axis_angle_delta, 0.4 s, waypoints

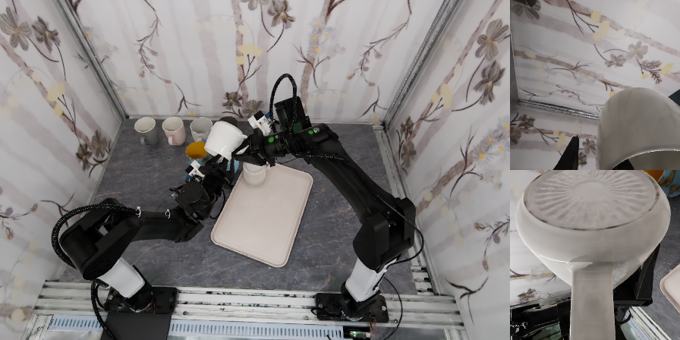R 319 30 313, 1 89 -45, 13 -44 -89, 15. L 365 66 253, 93 -33 15, -1 39 92, 27. Camera -142 -36 921, 56 2 -83, 4 -100 0

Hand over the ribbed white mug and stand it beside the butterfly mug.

right position: 0.2 -0.1 -0.4; rotation: -0.74 -0.20 -0.64 1.8; gripper: 0.0
left position: 0.3 0.5 0.1; rotation: -0.59 0.05 0.81 0.9; gripper: 0.0
